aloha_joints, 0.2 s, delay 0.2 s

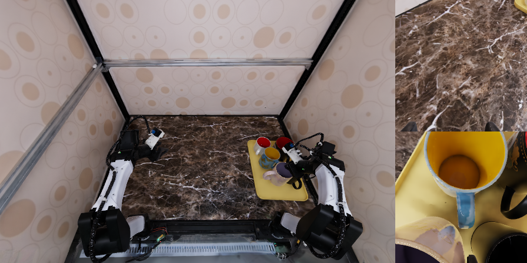R joints -31 67 56 -57 -21 -53, 250 -386 156, 47 14 -87, 41 -91 8, 11. L joints 6 71 56 -33 42 36, 330 229 215, 57 -61 -55, -72 -69 1, 50. Camera -123 69 885, 63 -1 -77, -1 -100 1
[0.105, 1.233, 0.974, -0.572, 0.724, 0.620, 0.53, -0.548, 1.177, 0.979, -0.999, -0.368, -0.918, 0.12]

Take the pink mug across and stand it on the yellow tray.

[0.106, 1.237, 0.981, -0.602, 0.684, 0.615, 0.54, -0.553, 1.189, 0.964, -1.056, -0.429, -0.943, 0.00]
